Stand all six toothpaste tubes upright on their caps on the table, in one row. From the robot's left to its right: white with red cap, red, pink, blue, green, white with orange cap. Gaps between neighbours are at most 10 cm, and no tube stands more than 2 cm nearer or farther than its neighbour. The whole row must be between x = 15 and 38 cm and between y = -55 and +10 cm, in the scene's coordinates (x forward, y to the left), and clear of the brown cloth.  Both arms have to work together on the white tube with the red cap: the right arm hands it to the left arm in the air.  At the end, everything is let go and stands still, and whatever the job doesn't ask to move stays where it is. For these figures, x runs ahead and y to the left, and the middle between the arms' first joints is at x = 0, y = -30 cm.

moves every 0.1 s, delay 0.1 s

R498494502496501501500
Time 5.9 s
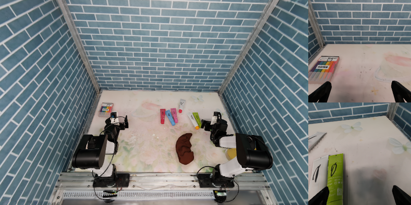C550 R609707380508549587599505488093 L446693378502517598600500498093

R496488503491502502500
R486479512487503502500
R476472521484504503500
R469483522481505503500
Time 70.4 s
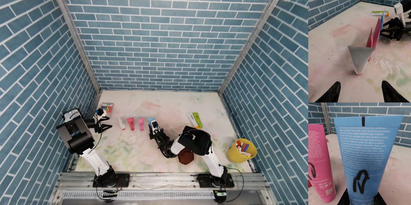C550 R501706371458513590590496543030 L434689363580547538544497410063

R499493500501500503500
R500496500
hold
hold
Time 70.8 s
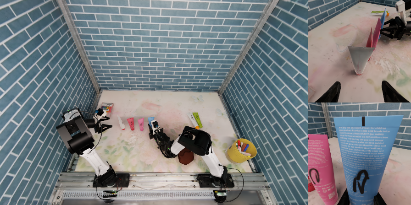C550 R501705371457510590590498543031 L434689363580547538544497410063

hold
R499505501500500501509
R497511502
R497515502
R497519502
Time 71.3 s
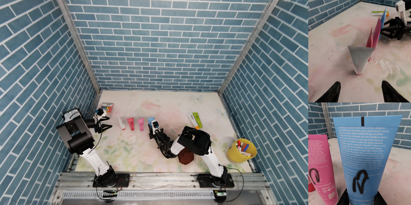C550 R501706371457510590590498543032 L434689363580547538544497410063

R497514502
R497509503
R497508502
R498508502
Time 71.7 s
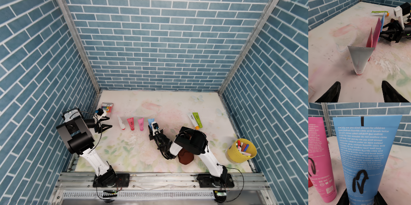C550 R501709371457509590590499543032 L434689363580547538544497410063

R498509502
R498508502
R498507502499500498529
R498506502499500498529
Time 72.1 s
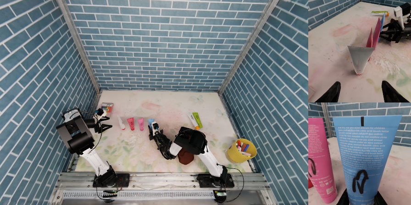C550 R501709371457508590590499543044 L434689363580547538544497410063

R499505501499500498517
R500504501
R501502498498500497500
R503500495497500497500
R506497489495500496500
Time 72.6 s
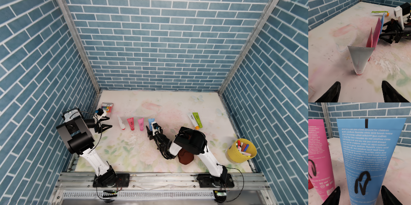C550 R501709371457508590590499543060 L434689363580547538544497410063

R508493483494500496500
R510486479492501495500
R513484477491501495500
R516489482487503493500
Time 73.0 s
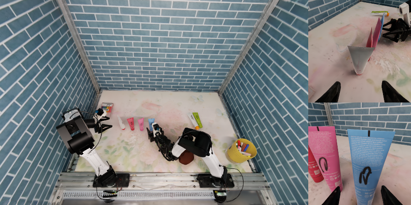C550 R502704364455514588589501545060 L434689363580547538544497410063

R517495489483504491500
R525503496478505488500
R533508498474506486500
R543512502472506486500
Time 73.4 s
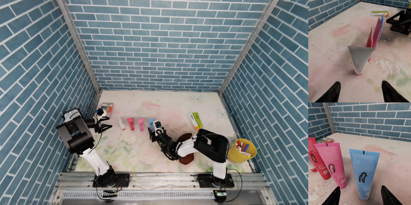C550 R506697361457528586590505543060 L434689363580547538544497410063

R550514506471505486500
R541517504477504488500
R540518502478502488500
R541516501478501489500
